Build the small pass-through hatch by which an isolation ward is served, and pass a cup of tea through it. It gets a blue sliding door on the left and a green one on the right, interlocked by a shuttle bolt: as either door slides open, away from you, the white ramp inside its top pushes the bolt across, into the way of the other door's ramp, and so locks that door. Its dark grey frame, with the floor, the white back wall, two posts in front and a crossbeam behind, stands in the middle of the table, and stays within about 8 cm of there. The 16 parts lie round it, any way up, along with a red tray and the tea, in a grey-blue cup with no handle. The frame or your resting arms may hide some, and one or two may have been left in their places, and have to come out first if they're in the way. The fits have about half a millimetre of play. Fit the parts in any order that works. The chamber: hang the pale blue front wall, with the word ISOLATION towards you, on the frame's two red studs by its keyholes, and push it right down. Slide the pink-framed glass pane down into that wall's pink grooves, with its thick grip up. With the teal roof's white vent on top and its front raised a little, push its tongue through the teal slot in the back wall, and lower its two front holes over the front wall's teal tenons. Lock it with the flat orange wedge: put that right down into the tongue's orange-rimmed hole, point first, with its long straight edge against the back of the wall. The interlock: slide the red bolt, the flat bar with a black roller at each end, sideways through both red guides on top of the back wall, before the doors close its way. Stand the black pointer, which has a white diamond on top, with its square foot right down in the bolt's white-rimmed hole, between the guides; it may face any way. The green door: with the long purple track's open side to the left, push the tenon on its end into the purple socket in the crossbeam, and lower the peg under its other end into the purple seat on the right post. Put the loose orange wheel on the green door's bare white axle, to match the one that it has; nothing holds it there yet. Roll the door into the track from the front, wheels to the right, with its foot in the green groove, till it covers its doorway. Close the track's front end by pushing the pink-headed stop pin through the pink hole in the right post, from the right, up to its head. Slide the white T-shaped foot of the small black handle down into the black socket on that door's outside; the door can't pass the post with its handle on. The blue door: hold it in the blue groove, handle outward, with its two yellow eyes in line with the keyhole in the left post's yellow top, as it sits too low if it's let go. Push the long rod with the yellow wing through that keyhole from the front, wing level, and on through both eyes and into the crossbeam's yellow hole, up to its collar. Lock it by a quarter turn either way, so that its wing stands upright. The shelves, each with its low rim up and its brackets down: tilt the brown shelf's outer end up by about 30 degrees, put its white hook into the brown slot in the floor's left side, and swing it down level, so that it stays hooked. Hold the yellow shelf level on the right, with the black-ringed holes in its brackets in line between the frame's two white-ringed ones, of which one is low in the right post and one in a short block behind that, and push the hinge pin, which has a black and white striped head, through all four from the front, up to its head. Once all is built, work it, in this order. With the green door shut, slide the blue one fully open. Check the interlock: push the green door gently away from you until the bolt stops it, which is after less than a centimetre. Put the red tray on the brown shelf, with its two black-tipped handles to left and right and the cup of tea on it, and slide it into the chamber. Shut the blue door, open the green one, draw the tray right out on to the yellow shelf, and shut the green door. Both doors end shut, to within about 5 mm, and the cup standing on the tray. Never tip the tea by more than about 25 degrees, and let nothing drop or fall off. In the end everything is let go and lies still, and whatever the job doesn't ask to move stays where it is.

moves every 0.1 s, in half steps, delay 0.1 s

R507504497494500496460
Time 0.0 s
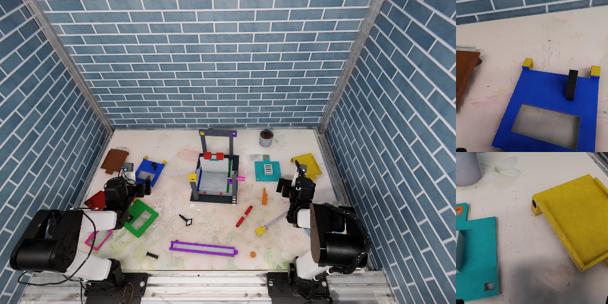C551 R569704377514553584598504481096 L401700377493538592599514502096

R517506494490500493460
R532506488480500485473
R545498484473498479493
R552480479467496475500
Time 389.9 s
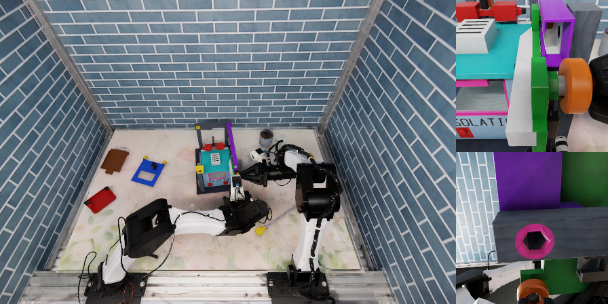C551 R511679367401508488508600498012 L504693362488523597599502512006

R490498498
R491498495
R492498497
R492498497
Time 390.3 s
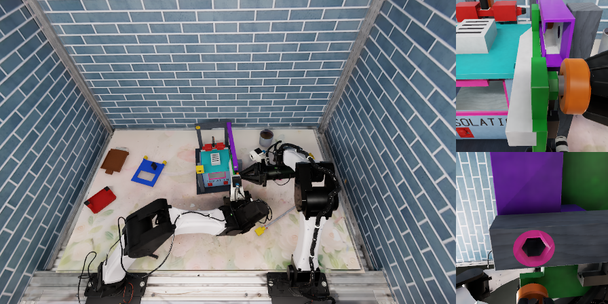C551 R510679367401508487508600498012 L504693362488523597599502512006

R492498497
R493498499
R495498498
R498496496
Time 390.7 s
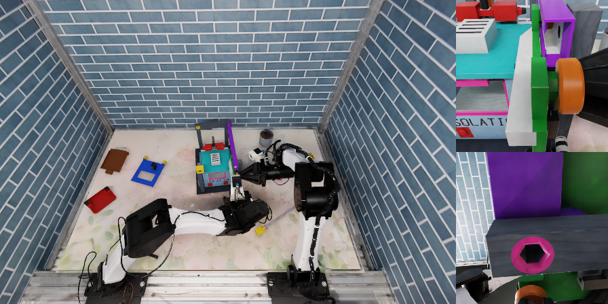C551 R509679367401508487508600498012 L504693362488523597599502512006

R498496495
R498496496
R498494496
R498494496
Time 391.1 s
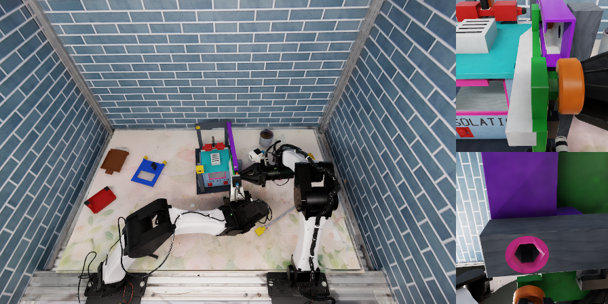C551 R509679367401507487507600497012 L504693362488523597599501512006

R498494496
R498494496
R498494496
R498494496
R499496498
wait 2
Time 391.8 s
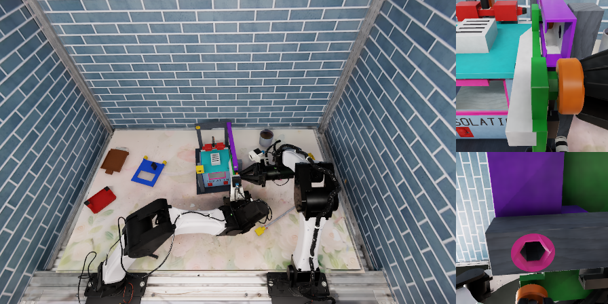C551 R509679367401507487507600498012 L504693362488523597599501512006

hold
R503498501
R505498502
R506498504
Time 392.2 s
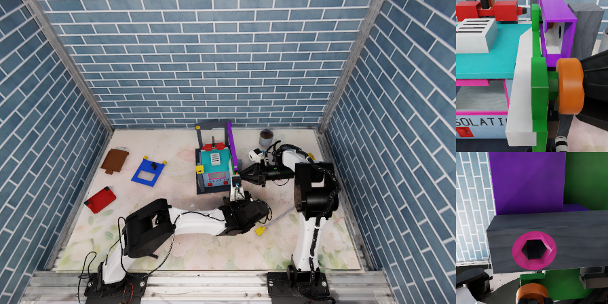C551 R509678366401507487507600498012 L504693362488523597599501512006

R508502507499502498500
R513510509499504498500
R516514510497506499500
R523514512497508499500
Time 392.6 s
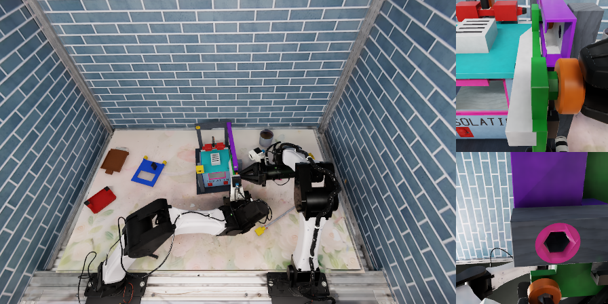C551 R509677365401507486507600498012 L504693362488523597599501512006

R529512511499510498500
R539508513499512498500
R543506513501514497500
R535506510501512497500
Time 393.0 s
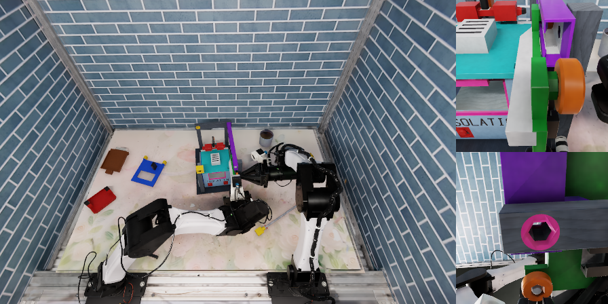C551 R513678366401507491507600497012 L504693362488523597599502512006

R531506506501510497500
R527506507501510497500
R531508510501510497500
R529510511501510497500
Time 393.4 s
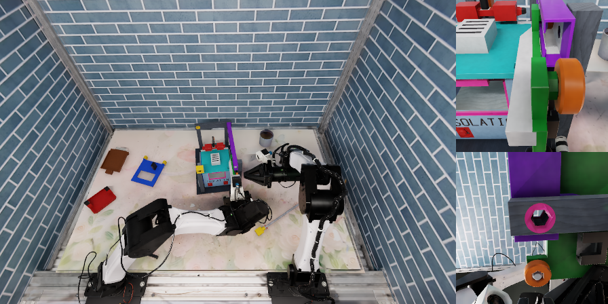C551 R516677366400507494507600497012 L504693362488523597599502512006

R530508513501510497500
R529508511499510498500
R525508511501508497500
R519508509501506497500
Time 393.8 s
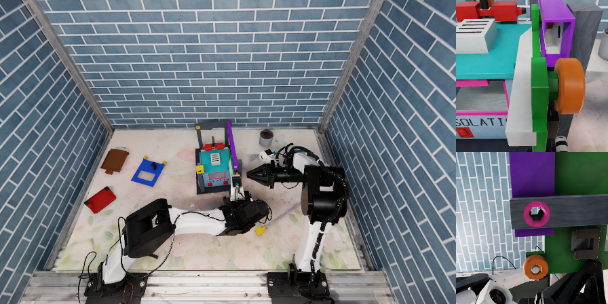C551 R518677366400507498507600497012 L504693362488523597599502512006

R514508507
R514508507
R514508507
R514508507
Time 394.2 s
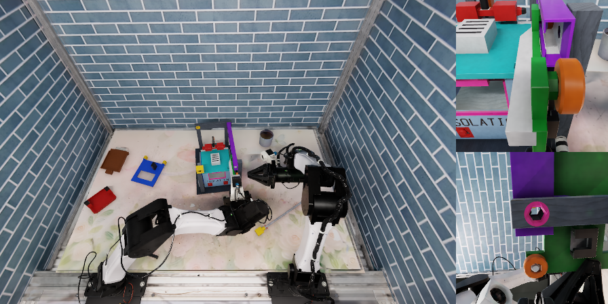C551 R519677367400507498507600497012 L504693362488523597599502512006

R511508506
R506508504
R503508501
R500506500
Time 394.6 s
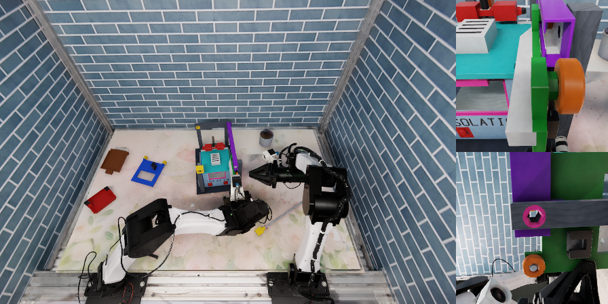C551 R520678367400507500507600497012 L504693362488523597599502512006

R500504500
hold
hold
hold
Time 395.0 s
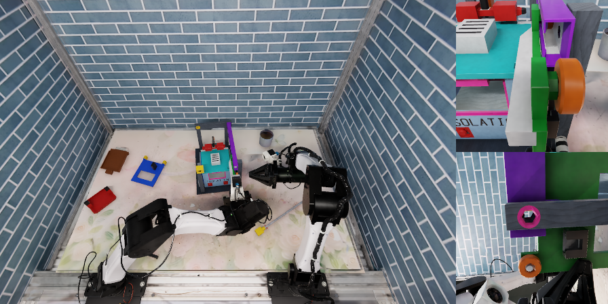C551 R520678367400508499508600497012 L504693362488523597599502512006

hold
L500500504
L499500512
L499500518
L497500523
L497500523
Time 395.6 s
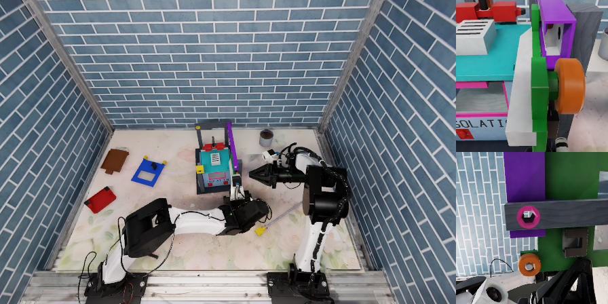C551 R520679367400508499508600497012 L504693363488523597599502512006

L497500523
L498500521
L497500519
L499500518
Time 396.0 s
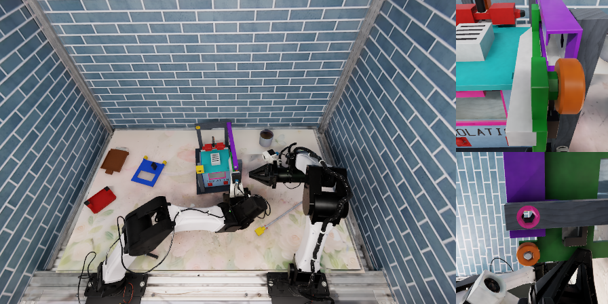C551 R520679367400508499508600497012 L504693366488524596599502512006

L499502518
L499502518
L497502519
L497502519
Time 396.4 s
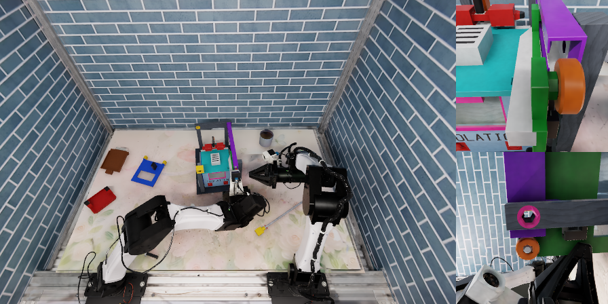C551 R520678367400508499508600497012 L503692367488524596599502511006

L499502518
L498502516
L499502513
L500502511
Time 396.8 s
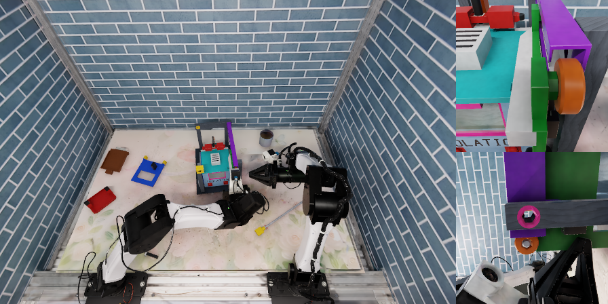C551 R520678367400508499508600497012 L503692368489524596599502511006

L500504509
L500504509
L500502509
L500502509
L501502506
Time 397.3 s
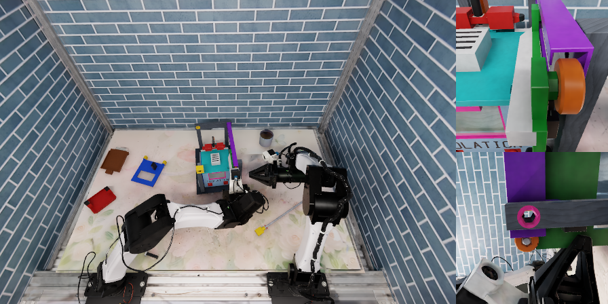C551 R520678367400508499508600497012 L503692369489524596599502511006

hold
hold
hold
hold
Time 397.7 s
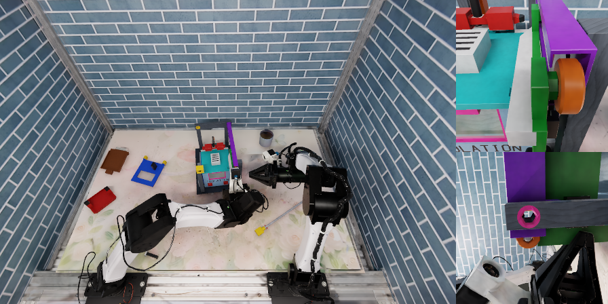C551 R520678367400508499508600497012 L503693370488523597599502512006

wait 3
L501498502
L501498506
L499498512
L498498516
L498498521
L497498523
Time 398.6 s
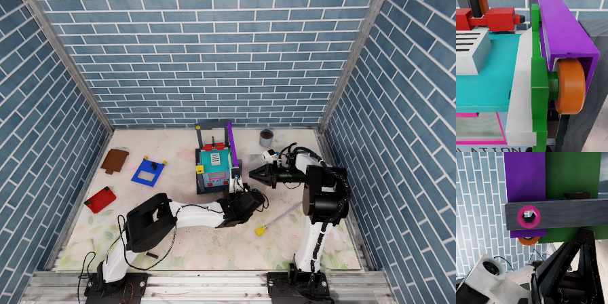C551 R520678367400508499508600497012 L503693371487523597599502513006

L497498519
L499498512
L499498507
L501498506
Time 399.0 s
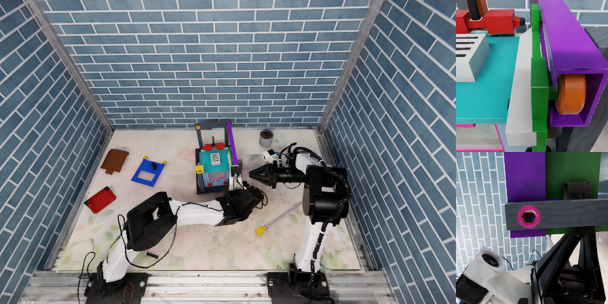C551 R520678367400508499508600497012 L503693372487523597599502513006

L501498506
L501498506
L500498504
L502498504
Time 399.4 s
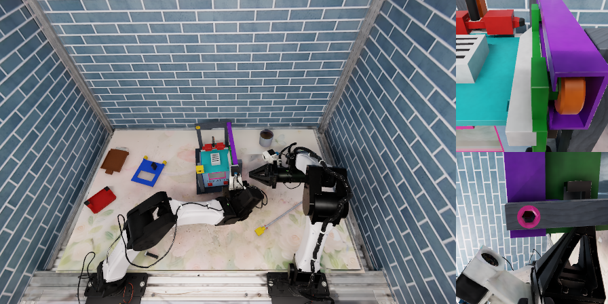C551 R520678367400508499508600497012 L503693373487523597599502512006

hold
hold
hold
hold
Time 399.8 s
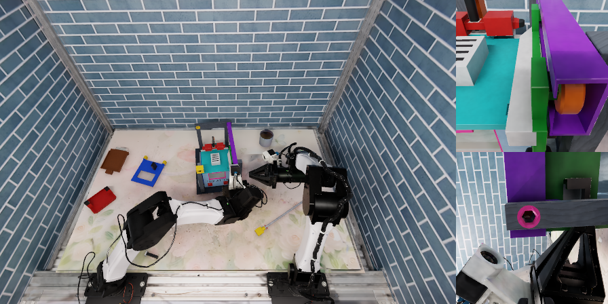C551 R520678367400508499508600497012 L503693373488523597599502512006

hold
L502500499499500498514
L502500499499500498514
L500500500499500498512
L498506496
L497508497
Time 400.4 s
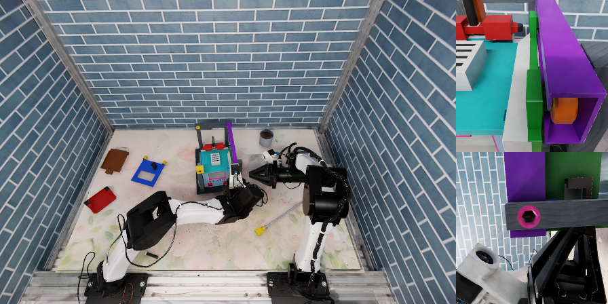C551 R520678367400508499508600497012 L503692374488522597599501512019

L497508497
L500508485
L504508470
L505506463
